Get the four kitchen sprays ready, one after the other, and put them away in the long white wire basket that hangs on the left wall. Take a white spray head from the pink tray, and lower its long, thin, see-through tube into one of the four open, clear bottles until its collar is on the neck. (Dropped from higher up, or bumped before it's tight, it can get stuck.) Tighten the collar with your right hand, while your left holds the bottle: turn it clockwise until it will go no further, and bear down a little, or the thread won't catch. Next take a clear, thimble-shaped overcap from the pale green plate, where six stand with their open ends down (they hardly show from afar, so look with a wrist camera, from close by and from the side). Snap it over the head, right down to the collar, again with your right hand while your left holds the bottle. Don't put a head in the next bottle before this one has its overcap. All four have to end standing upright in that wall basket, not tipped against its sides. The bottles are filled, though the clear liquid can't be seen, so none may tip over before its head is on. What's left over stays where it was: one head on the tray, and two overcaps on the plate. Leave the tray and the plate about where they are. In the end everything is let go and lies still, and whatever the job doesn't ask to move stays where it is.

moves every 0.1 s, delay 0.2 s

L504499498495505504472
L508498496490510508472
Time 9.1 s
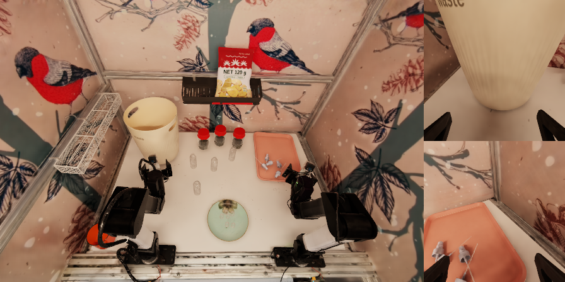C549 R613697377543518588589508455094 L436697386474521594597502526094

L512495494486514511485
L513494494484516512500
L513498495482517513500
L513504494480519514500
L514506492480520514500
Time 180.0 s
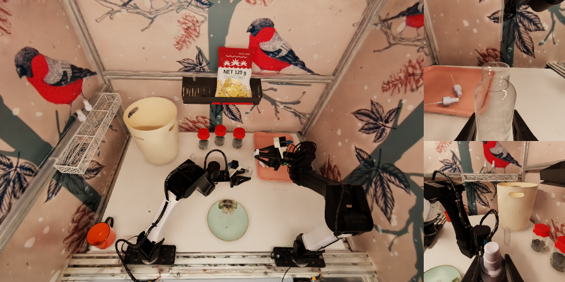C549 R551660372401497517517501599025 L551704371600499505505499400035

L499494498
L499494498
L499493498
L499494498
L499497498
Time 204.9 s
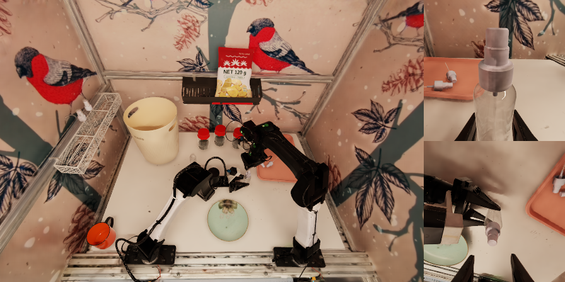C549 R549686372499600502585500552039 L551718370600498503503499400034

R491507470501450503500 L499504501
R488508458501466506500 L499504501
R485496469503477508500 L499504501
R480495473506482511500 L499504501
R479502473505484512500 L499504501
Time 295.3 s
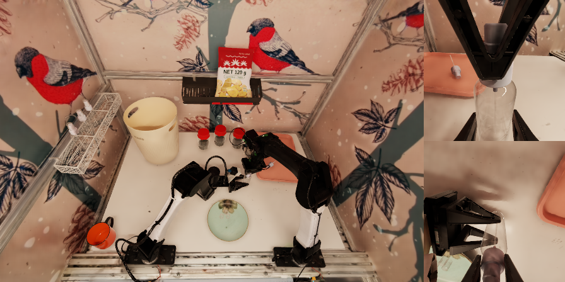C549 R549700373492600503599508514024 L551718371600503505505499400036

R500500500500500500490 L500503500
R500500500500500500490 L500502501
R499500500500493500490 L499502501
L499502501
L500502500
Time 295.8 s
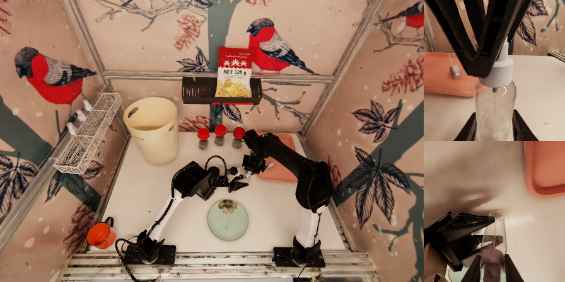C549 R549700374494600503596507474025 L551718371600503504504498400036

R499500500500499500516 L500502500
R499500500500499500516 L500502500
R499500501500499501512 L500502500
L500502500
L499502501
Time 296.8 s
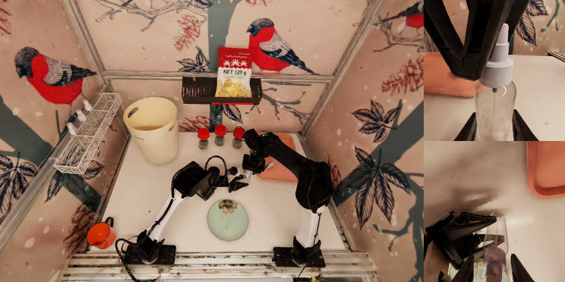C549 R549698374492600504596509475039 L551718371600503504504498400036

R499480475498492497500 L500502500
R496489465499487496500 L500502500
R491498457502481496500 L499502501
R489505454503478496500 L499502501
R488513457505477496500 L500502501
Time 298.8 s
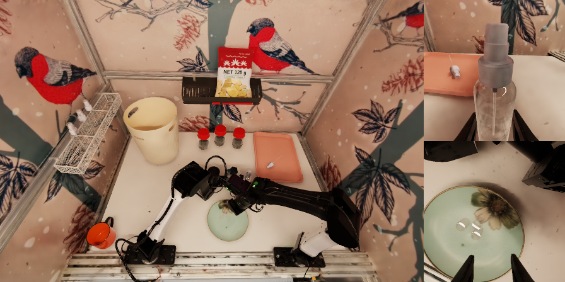C549 R530707332484597518581503558039 L551718371600503504504498400036

R492519494505493499500 L500502500
R495519493504494499500 L500502500
R497519495503495498500 L500502500
R498519495502496498500 L499502501
R498518495502496498500 L499502501
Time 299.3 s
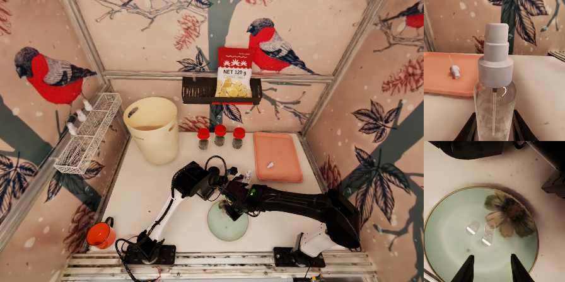C549 R526711330479595522576502565039 L551718371600503504504498400036

R498520495502496497500 L500502501
R499521494502496497500 L500502500
R501519495501497496500 L500502500
R503517497501499497500 L500502501
R503515499500500497500 L500502500
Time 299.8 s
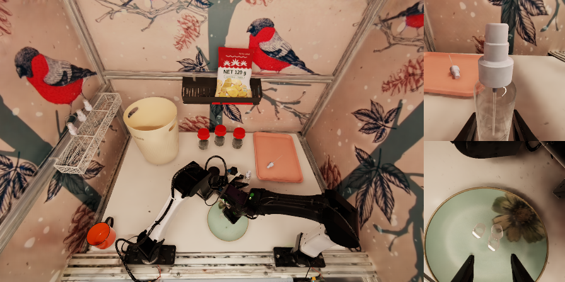C549 R524713328477595523572501569039 L551718371600503504504498400036

R504514499500500497500 L500502500
R505514498500500496500 L500502500
R505514498500500496500 L499502501
R505512498500500496500 L499502501
R503508498 L500502501
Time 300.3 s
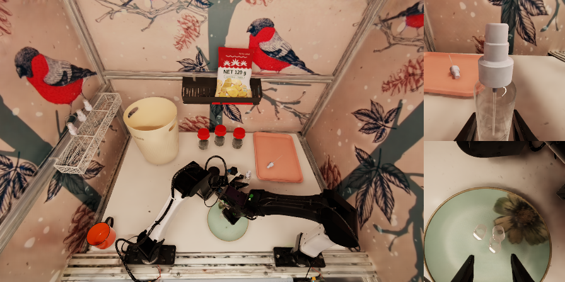C549 R523714328477594523571500570039 L551718371600503504504498400036

R501502500 L500502500
L500502500
L500502500
L500502500
L500502500
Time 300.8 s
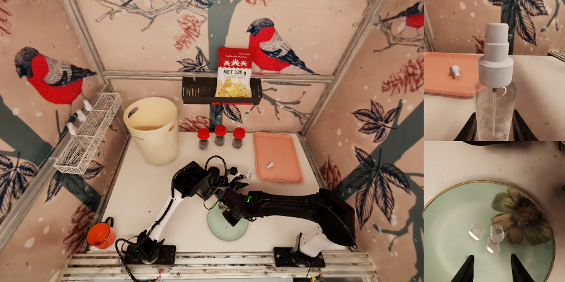C549 R524717328480595524571498570039 L551718371600503504504498400036

R501505499 L499502501
R501509499 L499502501
R501510499 L500502501
R499510500 L500502500
R498508501 L500502500
R498506501 L500502500
R499507501 L500502500
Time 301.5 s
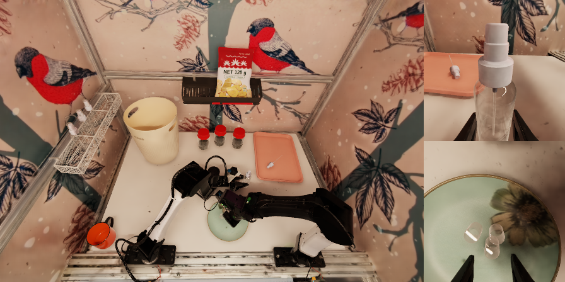C549 R525720327480595523571498570039 L551718371600503504504498400036

R499508501 L500502500
R499506501 L499502501
R499504501 L499502501
L500502501
L500502500
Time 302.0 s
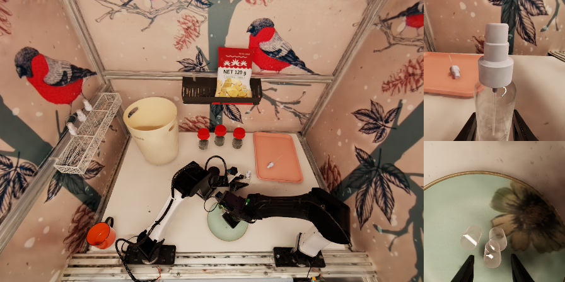C549 R525722327480595523571498570039 L551718371600503504504498400036

L500502500
L500502500
L500502500
L500502501
R501500500500500500468 L499502501
R501500500500500500468 L499502501
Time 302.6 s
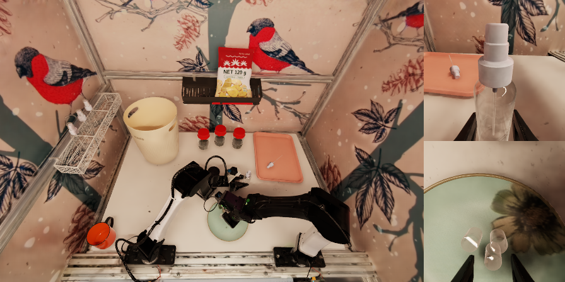C549 R524723327480595524571498570039 L551718371600503504504498400036

R500500500500500500484 L500502500
R500500500500500500493 L500502500
R500499500500500501493 L500502500
R500499500500500500493 L500502501
R500490500 L500502500
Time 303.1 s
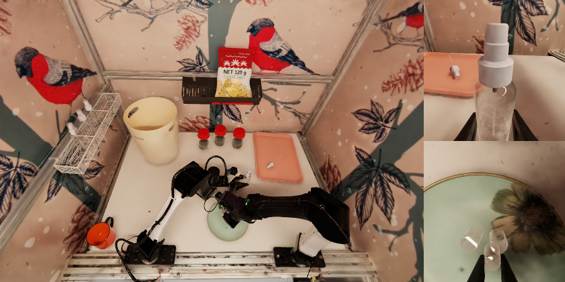C549 R525723327480595524571498570016 L551718371600503504504498400036

R500481500 L500502501
R504469504499501499490 L500502500
R506457508499502499490 L500502501
R512445516498503498490 L500502501
R522441522496505496490 L500502501
R532442526493506493490 L500502501
R538444526490505490490 L500502500
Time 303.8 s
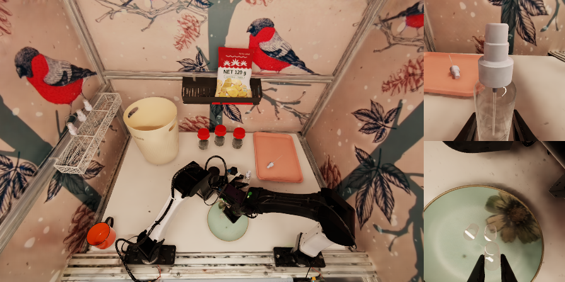C549 R525714330481595523572497569016 L551718371600503504504498400036

R541450527488505489490 L500502501
R541457529485505488490 L500502501
R538474526483504488490 L499502501
R534484523482503489490 L500502501
R530489518483503491490 L500502500
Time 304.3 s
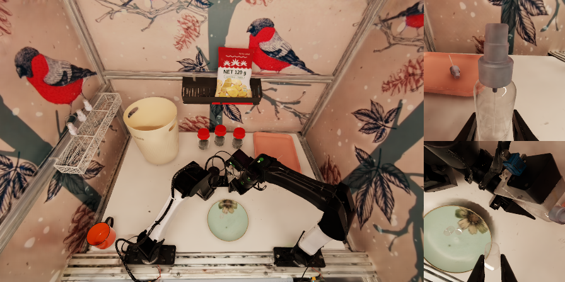C549 R535691348490597521581496559016 L551718371600503504504498400036

R524491518485503494490 L500502500
R520493516488502496490 L500502501
R516495513489502497490 L500502501
R513496509490501498490 L500502501
R509496504492501499490 L500502500
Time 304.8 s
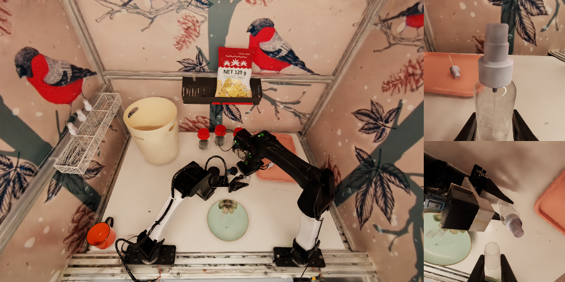C549 R544687364501600507585496552016 L551718371600503504504498400036

R507498502494501499490 L500502500
R505498501495501500490 L500502501
R504499503496501500490 L499502501
R504499504496501500490 L500502501
R504499504496501500490 L500502500
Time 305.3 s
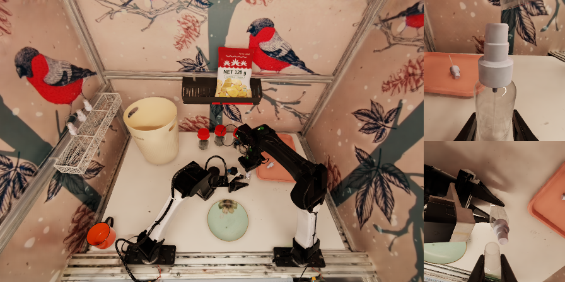C549 R547687369503600503587496550016 L551718371600503504504498400036

R503499504497501501490 L500502500
R504499503497502501490 L500502500
R503498500497501501490 L500502501
R501497499497501501490 L500502501
R501497497497500501490 L499502501
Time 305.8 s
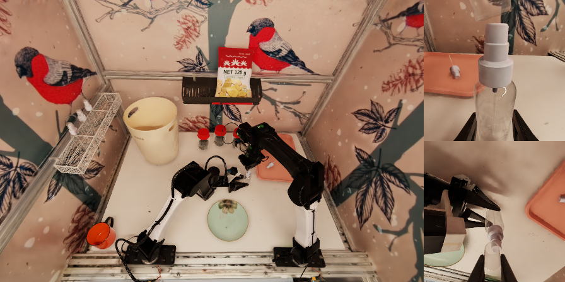C549 R547688372503600502587497549016 L551718371600503504504498400036

R501497497497500501490 L500502501
R501497496497500500490 L500502500
R501497496497500500490 L500502500
R501498496 L500502501
R501499497 L500502501
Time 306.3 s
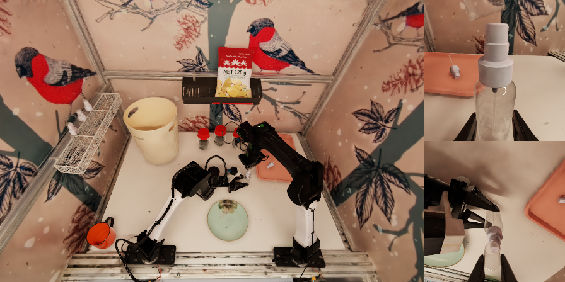C549 R548688373503600502588497548016 L551718371600503504504498400036

R501500498 L500502500
L500502500
L499502501
L499502501
L500502501
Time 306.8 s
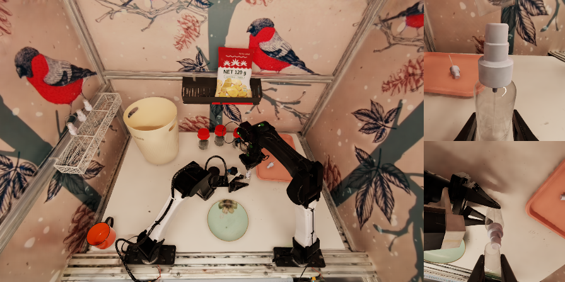C549 R548688372503600499588498548016 L551718371600503504504498400036

R502500502 L500502500
R504500504 L500502500
R503501503 L500502500
R502501503 L500502500
L500502500
L499502501
L499502501
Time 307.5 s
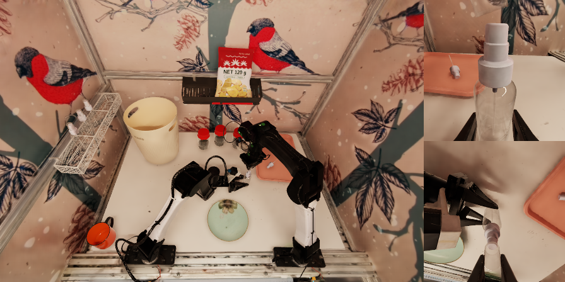C549 R549688373503600499588498548016 L551718371600503504504498400036

L500502501
L500502500
L500502500
R500502500 L500502500
R500505500 L500502500
R500505499 L500502501
R501506498 L499502501
R502504495 L500502501
R503502493 L500502500
R504499491 L500502500
R506499489 L500502501
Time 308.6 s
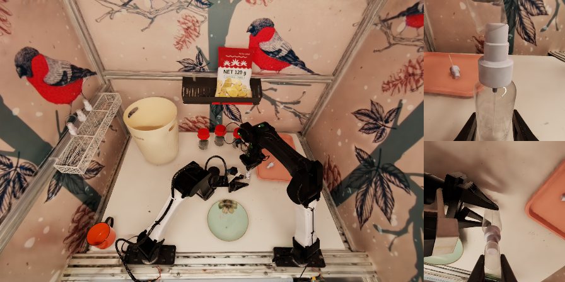C549 R549690372503600498588498548016 L551718371600503504504498400036

R506499488 L500502501
R505498490 L500502501
R506497489 L500502501
R505499490 L500502501
R504502492 L500502500
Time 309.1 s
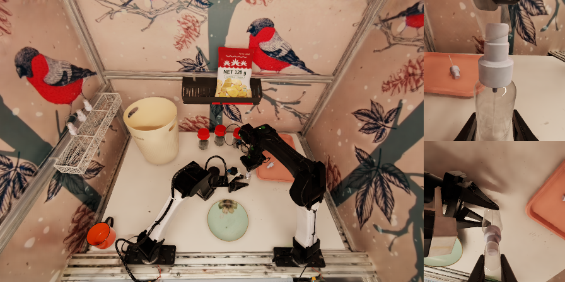C549 R549691371502600500588498548016 L551718371600503504504499400036

R504503493 L500502500
R504503493 L500502501
R504503493 L500502501
R504502493 L500502501
R504502493 L500502501
R504502493 L499502501
R504502493 L500502501
R504502493 L500502500
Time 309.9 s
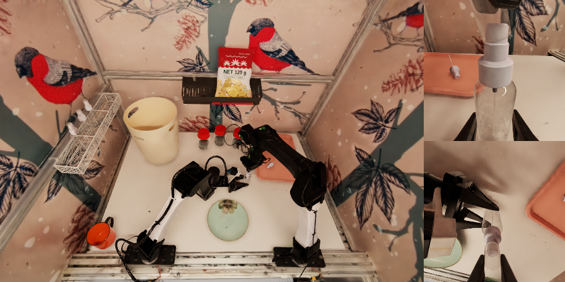C549 R549691371502600501588498548016 L551718371600503504504499400036

R504501493 L500502500
R504501493497500499490 L500502501
R503502495502500501490 L500502501
R502502497506500502490 L500502501
R501502499510500504490 L500502501
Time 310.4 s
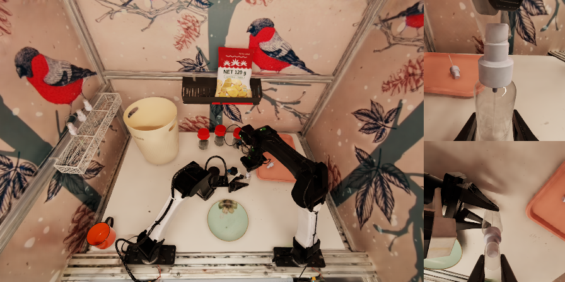C549 R549691371501600502588498548016 L551718371600503504504499400036

R500502501511500504490 L500502501
R500502501513500505490 L500502501
R500503501514500505490 L500502501
R500503500514500505490 L500502501
R499502500514500505490 L500502501
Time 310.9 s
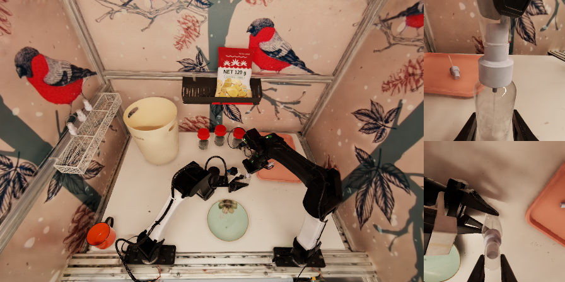C549 R550692370494598516588498548016 L551718370600503504504499400036

R499503501510500503490 L500502501
R499504502506500501490 L499502501
R500504502 L499502501
R500504502 L500503501
R503517494496500496490 L500502501
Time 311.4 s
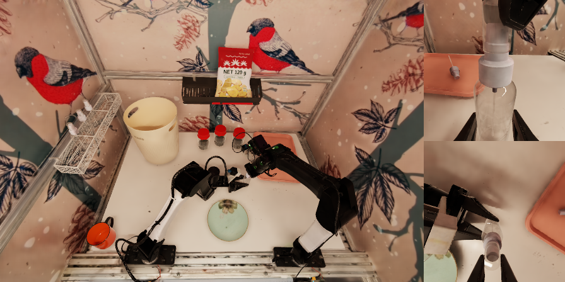C549 R550694369487595529588497548016 L551718370600503504504500400036

R507529486490500494490 L500502501
R508533483489500493490 L500502501
R512544475483500491490 L500502500
R515556467478500488490 L500502500
R516559464476500487490 L500502501
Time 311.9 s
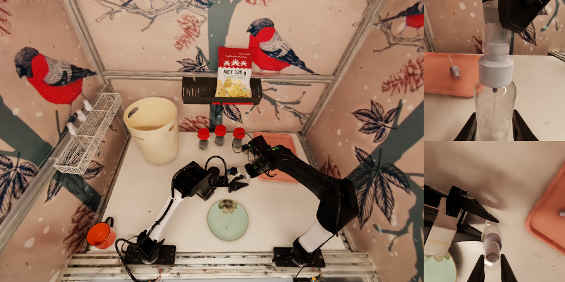C549 R550694370487594530588497547016 L551718370600503504504499400036

R516554465477500488490 L500502501
R516552466478500488490 L500502501
R516550466478500488490 L500502500
R515551466478500488490 L500502500
R511535475484500491490 L500502501
R507519484490500494490 L500502501
R503506493495500496490 L500502501
R499494501500500498490 L500502500
R500495501 L500502500
R500496501 L500502500
R500496501 L500502501
R500496501 L500502501
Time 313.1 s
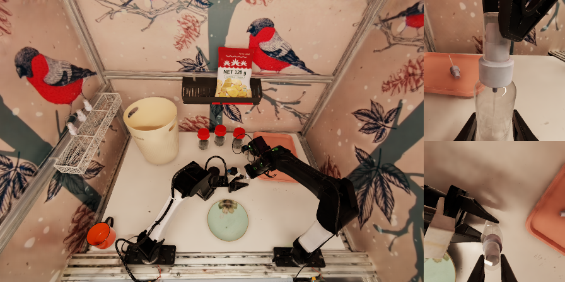C549 R550695370487594530588497547016 L551718370600503504504499400036

R500496501 L500502501
R500496501 L500502500
R500496502 L500502501
R500496502 L500502501
R500497502 L500502501
R500497502 L500502501
R500497502 L500502501
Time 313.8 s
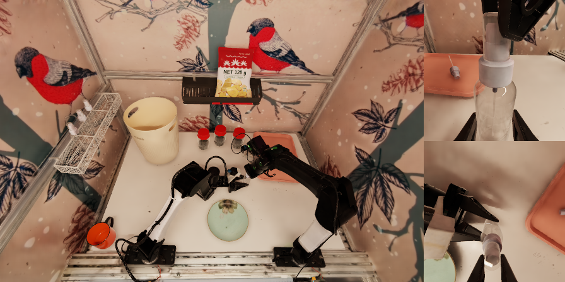C549 R550695370488595529588496548016 L551718370600503504504500400036

R500497502501501501525 L500497501
R500497502501501501525 L500493501
R499497503502500501519 L500493501
R495496507503500503500 L500493501
R494495508504500504500 L500493501
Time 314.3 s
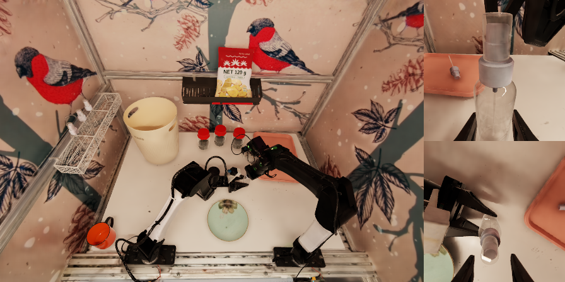C549 R552695368492596527588494548039 L551718370600503504504500400036

R494495508504500504500 L500493501
R496483506503500503500 L500493501
R499471504502500503500 L501493500
R515472499 L501493500
R531482491 L501493500
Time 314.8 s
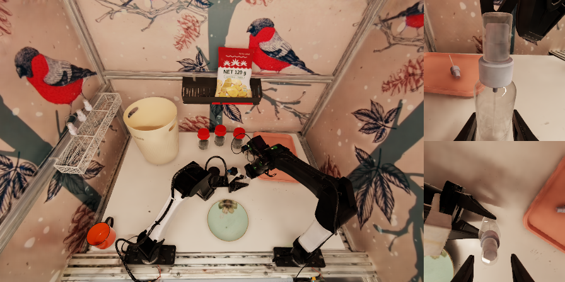C549 R551693370490595529588494547040 L551718370600503505505499400036

R537494485497499499500 L500493501
R540500484496498498500 L500493501
R539506484496496498500 L500493501
R544509486495496499500 L501493500
R532508487496496499500 L501493500
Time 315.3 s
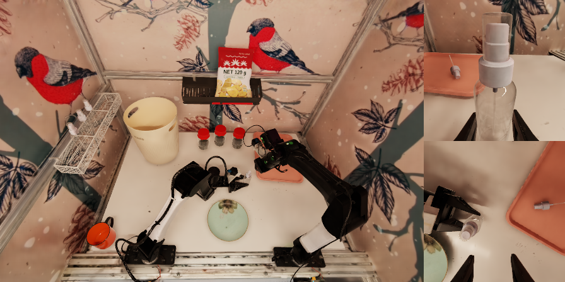C549 R562684371489594534590494544040 L551718370600503505505499400036

R529506489497495500500 L501493500499500501525
R527506490497494500500 L500493501499500501525
R529507490496494501500 L500491501500500500520
R528506491497495500500 L503479505504500496500
R516506489497494500500 L504479504504500496500
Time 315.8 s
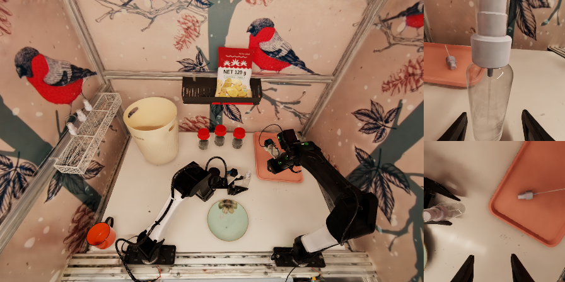C549 R577685371491594533590494543040 L550722369600508504504495400059

R505506489497494501500 L503480504504500496500
R500506489496495501500 L503480504505500495500
R498507489496496502500 L503480504505500495500
R499507489496497501500 L503480504506500495500
R499506490496498501500 L503481504506500495500
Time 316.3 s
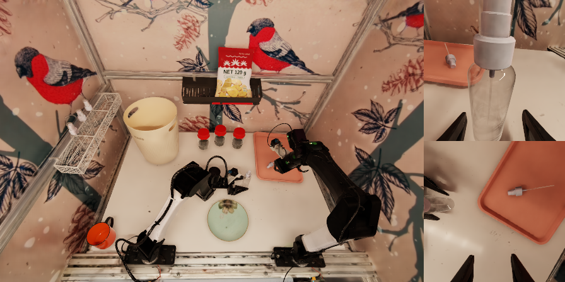C549 R583685371491594533589493545040 L550722369599509503504493400059

R499506490496498501500 L502484503506500495500
R499506491497499501500 L502486501504500503500
R500504494 L502488499502500512500
R500501497 L502489498500500517500
L500498497499499520500
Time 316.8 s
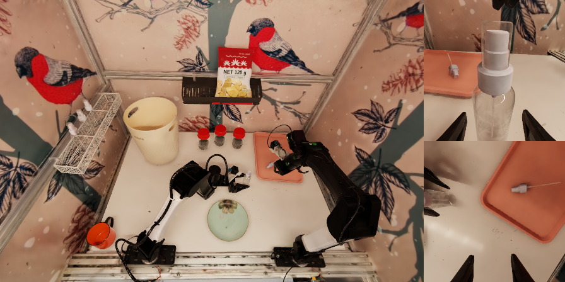C549 R583686369489595530588495547040 L551716371600507504504497400059

L499516493496500521500
L499528492494500523500
L499526492494500523500
L499516494495500521500
L498510494497501516500
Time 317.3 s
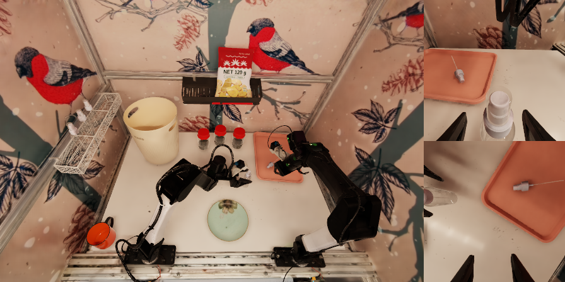C549 R583687368489595529588496547040 L552708372598521506506501400059

L497512495498501511500
L496517494497501508500
L497519494497501507500
L498515495498501505500
L499513495498502504500
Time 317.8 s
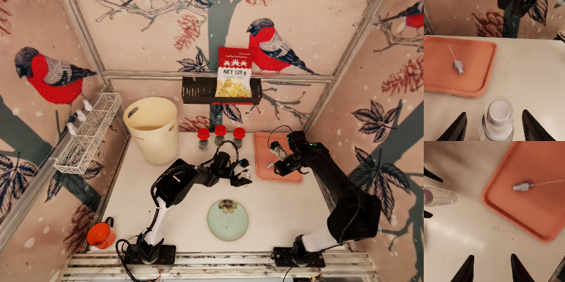C549 R583687368489595529588496547040 L552708371593535506507499400059

L500510496499502503500
L500508497
L500506498
L501504499
L501503499
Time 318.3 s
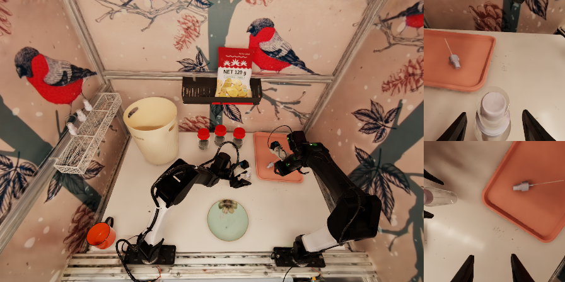C549 R583687368489595529588496547040 L551710370592539505506498400059

L500503499
L500504499
L500504499
L500504499
L500503499
hold
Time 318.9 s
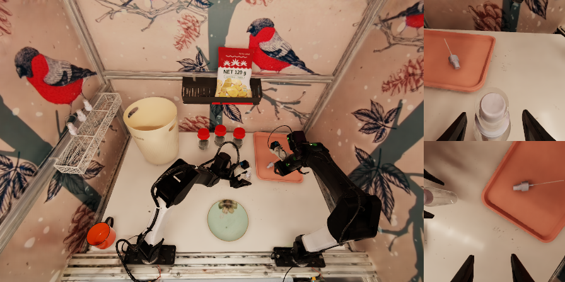C549 R583687368489595529588496547040 L551711370592539504506498400059

hold
hold
L500500500500500499460
L500500500500500499460
L500500500500500500473
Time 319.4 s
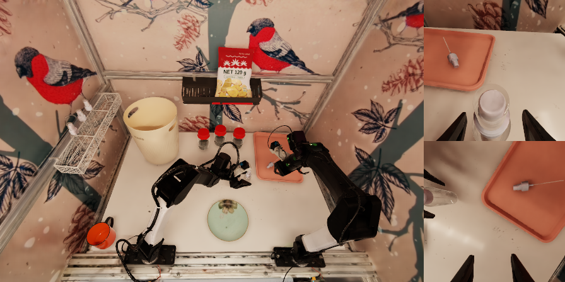C549 R583687368489595529588496547040 L551711370592539504505498400051

L500500500500500500479
L500500500500500500479
L500500500500500500479
L499487500
L498474500
L493454500
L488433499
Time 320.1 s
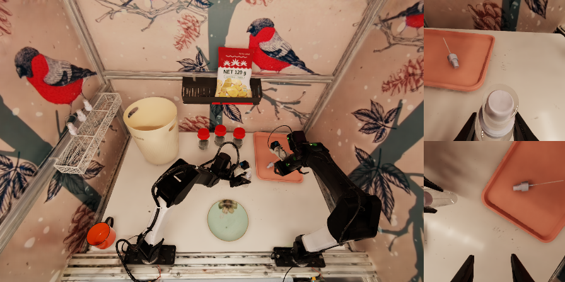C549 R583687368489595529588496547040 L551711370592539504505498400036

L484412500502499498490
L488424502504500496490
L483428503503499497490
L473440500500495500490
L464440497499491502490
